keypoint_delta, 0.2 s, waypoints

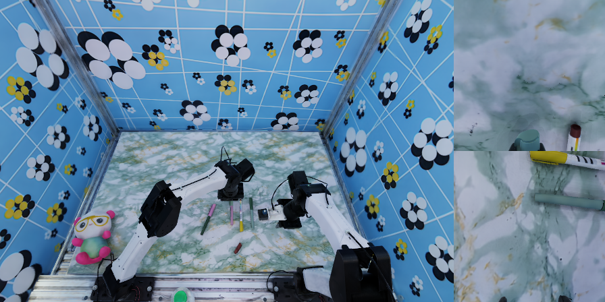R 191 805 309, -31 95 3, -12 -7 99, 36. L 20 859 431, 4 99 14, 100 -4 0, 17. Camera 895, 0 78 62, 100 0 0

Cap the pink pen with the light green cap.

R509510497536503479521511486 L501514498474503494507499494
